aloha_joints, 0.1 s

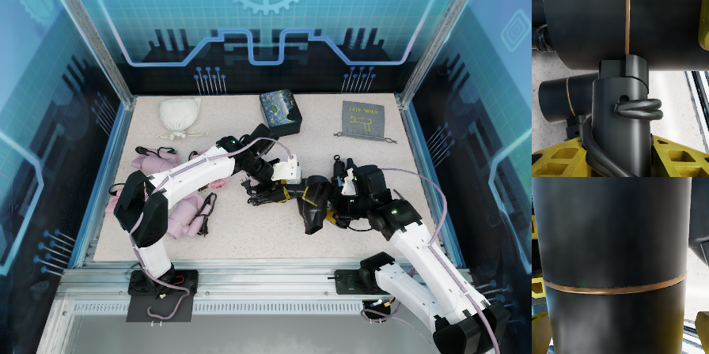R joints 22 44 38 -42 -32 55, 174 -136 179, 32 70 -63, -19 -61 -77, 92. L joints -45 102 83 -44 35 42, 228 -59 162, -15 -64 -75, -99 14 8, 33. Camera -172 -1 943, 50 0 -87, 0 -100 0
[-0.786, 1.781, 1.440, -0.774, 0.607, 0.739, 0.36, 0.392, 0.772, 0.666, -0.731, -0.554, 0.968, 0.99]

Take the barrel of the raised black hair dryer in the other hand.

[-0.786, 1.781, 1.440, -0.774, 0.607, 0.739, 0.00, 0.398, 0.773, 0.670, -0.704, -0.543, 0.968, 1.00]
